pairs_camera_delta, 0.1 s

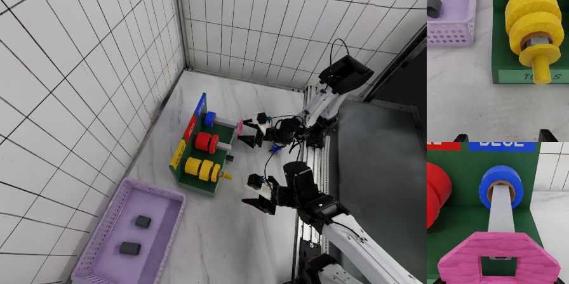R 123 -50 827, -95 -19 26, 30 -83 48, 75. L 113 169 652, -77 8 64, 31 -82 48, 49. Camera 798, -1 -50 -86

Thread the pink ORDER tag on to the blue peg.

R: position x=+0 y=-2 z=-3 rotation rx=-0.1 ry=-0.3 rz=+0.2 grip=-41 | L: position x=+0 y=+0 z=+0 rotation rx=-0.1 ry=+0.0 rz=+0.1 grip=+1
